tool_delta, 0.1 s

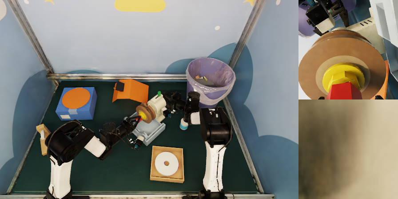R 108 771 665, -78 15 60, -11 -99 10, 53. L -51 775 510, 70 7 71, -30 93 20, 51. Camera 882, 1 76 64, 100 -2 0

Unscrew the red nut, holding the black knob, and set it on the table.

R501498500501500501459 L499496497501500502501
